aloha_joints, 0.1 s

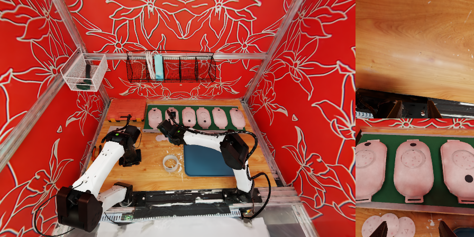R joints 57 118 90 -26 41 42, 372 58 125, 79 2 -61, 2 -100 0, 58. L joints -14 63 51 -79 0 -24, 146 265 119, 0 0 -100, 18 -98 0, 31. Camera -150 61 856, 63 -4 -78, -3 -100 2
[-0.250, 1.097, 0.893, -1.376, 0.004, -0.425, 0.34, 0.992, 2.059, 1.564, -0.446, 0.708, 0.733, 0.64]

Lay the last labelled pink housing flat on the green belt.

[-0.250, 1.097, 0.893, -1.376, 0.004, -0.425, 0.33, 0.991, 2.067, 1.568, -0.454, 0.705, 0.733, 0.64]
